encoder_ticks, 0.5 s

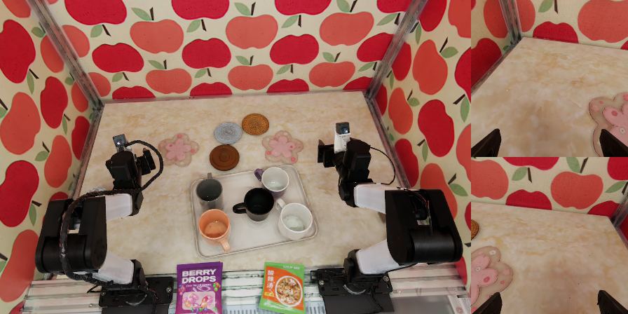R joints -1 84 26 38 0 -7, 403 -309 127, 94 -2 -35, 2 -99 12, 83. L joints 1 88 27 38 -13 -6, 401 350 108, 89 24 -39, 27 -96 0, 87. Camera -135 20 890, 54 -1 -84, -4 -100 -2
2038,3008,2348,2482,2049,1970,83,2064,3044,2357,2475,1901,1982,87

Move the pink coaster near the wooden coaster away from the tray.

2103,3005,2537,2094,2086,1964,83,1980,3045,2566,2054,1839,1843,86
